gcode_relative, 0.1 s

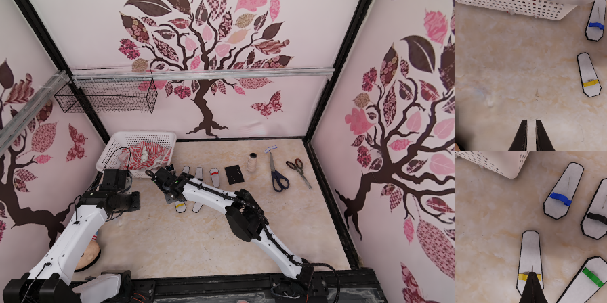R 354 155 80, 47 21 -86, 36 -93 -3, 0. L 276 301 151, 45 3 -89, 8 -100 0, 12. Camera -128 -49 894, 66 -3 -75, -4 -100 0

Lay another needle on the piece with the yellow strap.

T1 G91 G1 X1.1 Y1.0 Z-2.1 A0.0 B0.2 C-0.3 S0.0
T2 G91 G1 X0.0 Y0.0 Z0.0 A0.0 B0.0 C0.0 S12.0
